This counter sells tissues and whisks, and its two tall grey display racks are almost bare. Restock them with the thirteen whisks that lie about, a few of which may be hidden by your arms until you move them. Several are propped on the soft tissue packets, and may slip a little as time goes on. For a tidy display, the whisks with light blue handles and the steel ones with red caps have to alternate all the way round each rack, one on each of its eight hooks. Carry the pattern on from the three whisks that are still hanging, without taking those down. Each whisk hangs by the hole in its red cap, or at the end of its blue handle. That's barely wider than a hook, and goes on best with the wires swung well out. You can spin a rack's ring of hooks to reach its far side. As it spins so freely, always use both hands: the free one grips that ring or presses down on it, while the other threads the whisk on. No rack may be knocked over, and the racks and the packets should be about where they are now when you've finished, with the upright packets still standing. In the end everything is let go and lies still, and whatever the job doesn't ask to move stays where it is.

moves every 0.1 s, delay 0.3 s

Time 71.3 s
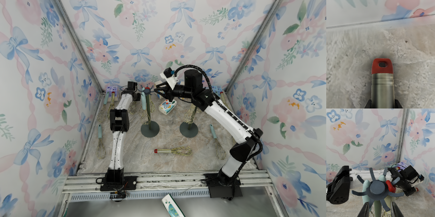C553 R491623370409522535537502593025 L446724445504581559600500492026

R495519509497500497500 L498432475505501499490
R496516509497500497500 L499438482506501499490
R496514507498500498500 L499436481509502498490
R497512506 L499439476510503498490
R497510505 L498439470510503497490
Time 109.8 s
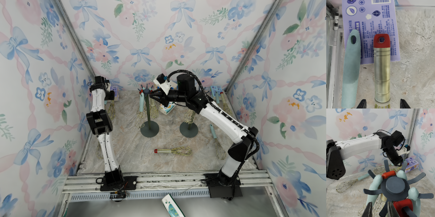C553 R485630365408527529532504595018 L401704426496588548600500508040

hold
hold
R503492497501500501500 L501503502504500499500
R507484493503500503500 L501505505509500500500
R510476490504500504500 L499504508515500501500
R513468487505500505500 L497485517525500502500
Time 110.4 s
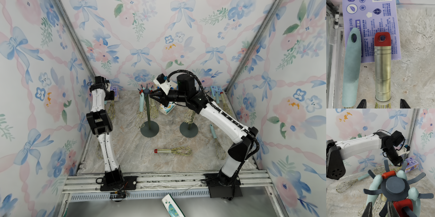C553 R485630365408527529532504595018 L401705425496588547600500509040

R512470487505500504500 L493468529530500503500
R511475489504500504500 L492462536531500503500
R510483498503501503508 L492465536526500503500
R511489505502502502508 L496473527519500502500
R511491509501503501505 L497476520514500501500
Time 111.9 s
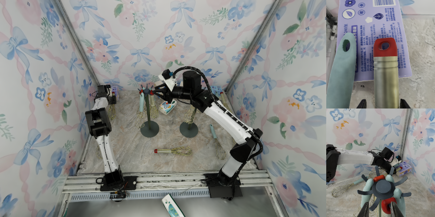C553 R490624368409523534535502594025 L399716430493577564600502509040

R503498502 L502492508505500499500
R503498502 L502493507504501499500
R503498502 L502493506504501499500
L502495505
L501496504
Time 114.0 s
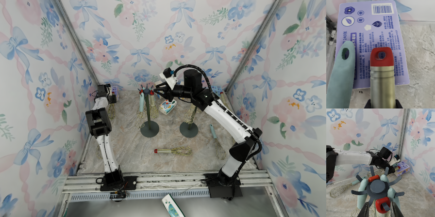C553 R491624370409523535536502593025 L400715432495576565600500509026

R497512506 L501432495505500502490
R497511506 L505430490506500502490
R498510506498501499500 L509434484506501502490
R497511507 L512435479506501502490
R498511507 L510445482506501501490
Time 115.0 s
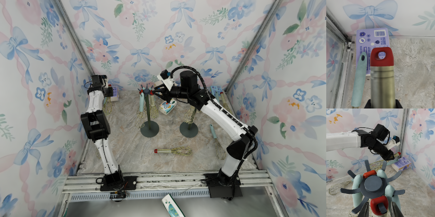C553 R489630372410527534536504593025 L402688426494574567600501508026

R500502503 L519452480514503504490
R501500503 L523457471513504504490
R501499502 L518459479512503503490
R501500502 L518457480514503504490
L519459478514503504490
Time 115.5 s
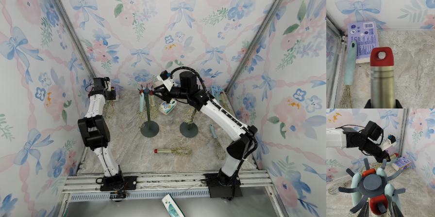C553 R489631372410527534536504593025 L412682413497573568600501504026

L523462470513504504490
L519463478512503504490
R500501498500500499487 L518460479513503504490
R499501495500499499487 L518461477513502504490
R499501492499499499493 L521465469512503504490
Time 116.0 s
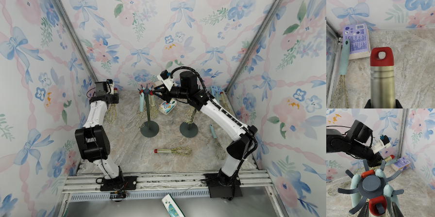C553 R489630373410526534537504593025 L421675402499568573600502499026

R498501491 L517467475511502504490
R498499489500498499500 L516465476512501504490
R498497488 L517466474512501504490
R497496485500497500500 L520468468511502504490
R497495485501497500500 L515470474510501503490
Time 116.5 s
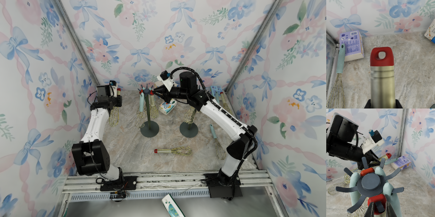C553 R489631373410527534537505593013 L430667393501563578600504495026

R498492485501497500500 L514470474510501503490
R499491486 L515475471509500502490
R499491487 L520477465508501502490
R499491487 L515478471507500502490
R499491487 L513476471508500502490
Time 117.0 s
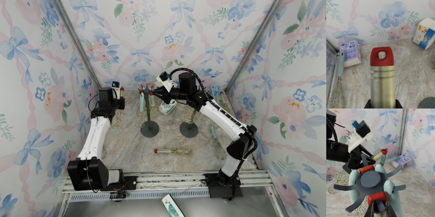C553 R488633373410528534537505593013 L438657384503555584599508491026

R500491488 L513479470508500502490
R501491490 L517480465507500503490
R501492493 L513482471507500502490
R501494497 L511480471507499502490
L510482470507498502490
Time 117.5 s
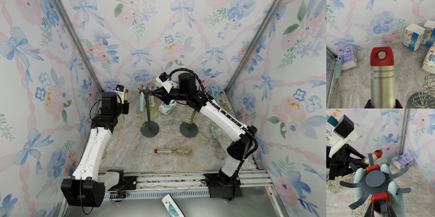C553 R488633371410529533536506593013 L448650373507548587598512486026

L515481466507499502490
L510484472506498501490
R499500502 L506483473506497501490
R499500502 L507483472506496502490
R499500502 L512478467508497502490
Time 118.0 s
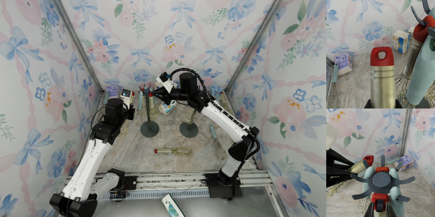C553 R488631369410528533535505593013 L457643363511542590597515481026

R499500502 L506477472508497501490
R499500502500500500487 L501474478509495500490
R499501502500500500487 L500474483510494500490
R499502503500501500494 L505476483509496500490
R499502503500501500494 L503478485509496499490
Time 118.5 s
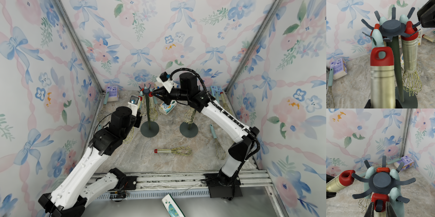C553 R488630369410528532535505594013 L469640351517539591595520474026

R500502503500501500494 L495479490508494498490
R500502503 L490485499507493498490
R500502503 L488488505506493497490
R499502502 L489490508505495497490
R499502502 L491491510505495497490
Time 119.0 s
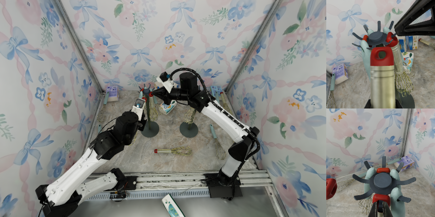C553 R488630369409528532535505594006 L474635346517534593593524474026

R500503502 L494493510504497497490
R499503502 L497494509504499497490
R499503502 L497494508504499498490
R499503501 L497494505505499498490
R499503501 L498494503504500498490
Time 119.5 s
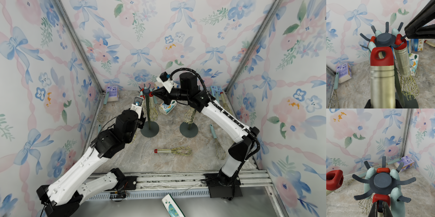C553 R488630369409528532535505594006 L472635348513533594595524479026

R499503501 L497494502504500499490
R500503501 L496493501504499499490
R500503501 L496493501504499499490
R500503500 L496493501504499498490
R500503500 L496494500504499498490
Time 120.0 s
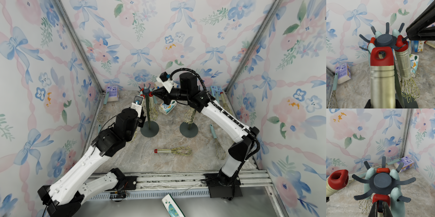C553 R488630369409527532535504594006 L472635350513533594595523479026

R500502500 L497495499503499499490
R500502500 L498495499
R500502500 L498496499
R500502500
R500502500
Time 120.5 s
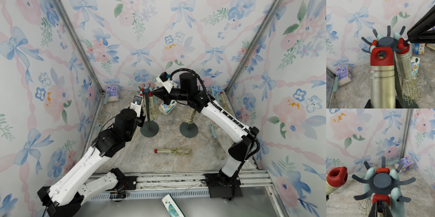C553 R488630369409527532535504594006 L472634350513530595595523480026

R500502500
R501502500
R501502500
R500502500
R500502500
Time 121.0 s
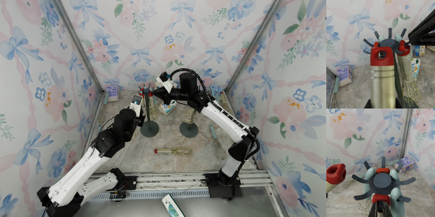C553 R488630369409527532535504594006 L472633350513529595595523480026

R500502500
R500501500 L500501501
R500500500 L498502503499499500490
L499504505498499501490
L500507506498499502490
L502509508497499502490
L503510508497499502490
L502510507497499502490
L502509507497499502490
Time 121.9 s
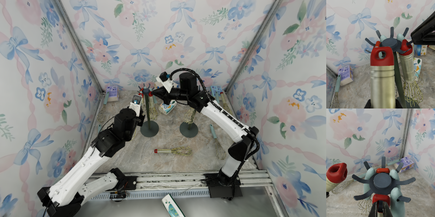C553 R488630369409527532535504594006 L471634351511529595595524482026

L502510507497499502490
L502511508496499503490
L502511508496499502490
R501500498 L502511507496499502490
R500500497 L502510505497500502490
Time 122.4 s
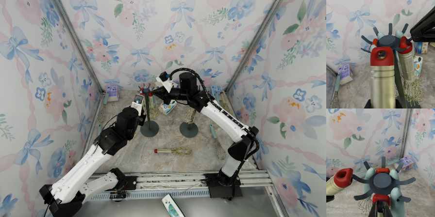C553 R488630370409527533535504594006 L472636352510531595595525482026

R500500497 L502509504497500502490
R500500497 L503507502497501501490
R500500497 L502507502497501501490
R500500497 L502506501
R500500497 L502504500
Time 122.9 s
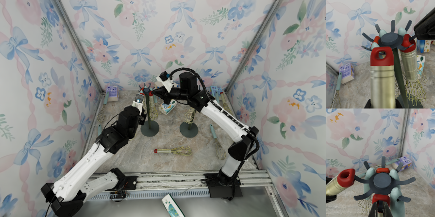C553 R488630370410527534536504593006 L472637354508532594595526483026

R500500497 L501502500
R500500497
R500500498
R500500498
R500500498
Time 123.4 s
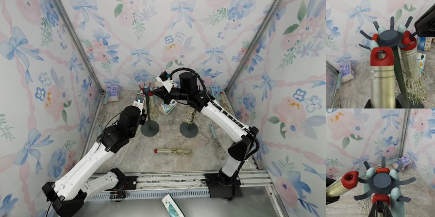C553 R488630370410527534536504593006 L472638354508534594595526483026

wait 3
L501502502505502497490
L501504505510504495490
L502506508516506492490
L502504509520506491490
L504503511523505491490
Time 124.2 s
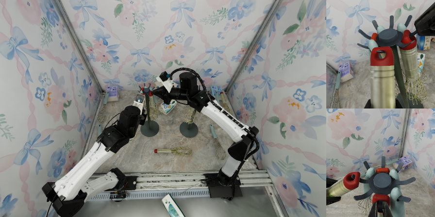C553 R488630370410527533535504593006 L472639355509533594595525482026

L506503513524503491490
L506503513523502492490
L505502512523501492490
L503499508516500495515
L500497503511499497515
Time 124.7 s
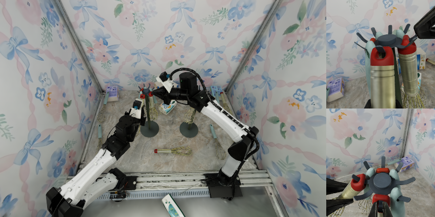C553 R488630369409527532534504594006 L473643358518508598597518481026

L498497500506499499514
L497495499505499499500
L497498499503499500500
L497500499
L492502485
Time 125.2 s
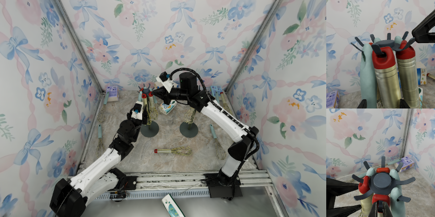C553 R488630369409527532534504594006 L474644361519493598597515482039

L488501471
L488499470
L480506475495497499500
L473521483488494501500
L470532485483494502500
